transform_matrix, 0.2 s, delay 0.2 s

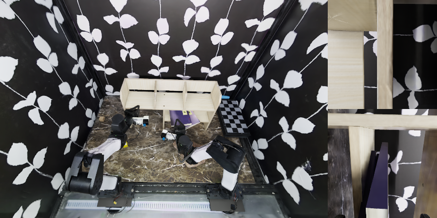R 363 -44 147, 99 14 -4, 4 2 100, 71. L 414 208 244, 92 -40 -3, -3 0 -100, 12. Camera -113 52 893, 63 -1 -78, 1 -100 2
right matrix: -0.137 0.038 0.990 0.363 0.991 0.017 0.136 -0.044 -0.012 0.999 -0.040 0.147; gripper: 0.071
left matrix: -0.398 -0.029 0.917 0.414 -0.917 0.004 -0.398 0.208 0.008 -1.000 -0.028 0.244; gripper: 0.012

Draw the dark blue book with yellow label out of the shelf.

right matrix: -0.097 0.051 0.994 0.363 0.995 0.021 0.096 -0.034 -0.016 0.998 -0.053 0.145; gripper: 0.070
left gripper: 0.000
